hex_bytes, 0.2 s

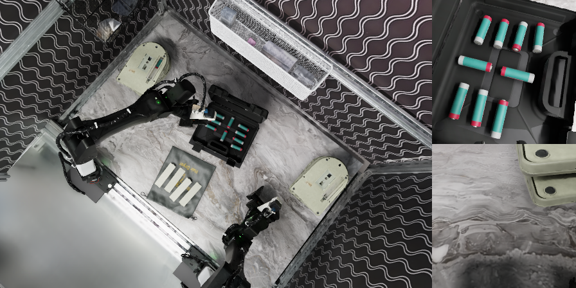R 217 1061 -82, 60 50 63, 67 10 -73, 93. L -46 970 218, 65 74 -17, -21 -3 -98, 21. Camera 1096, 0 99 13, 100 0 0

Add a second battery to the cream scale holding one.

80080080080080080000095E76A9D478A889980C3F
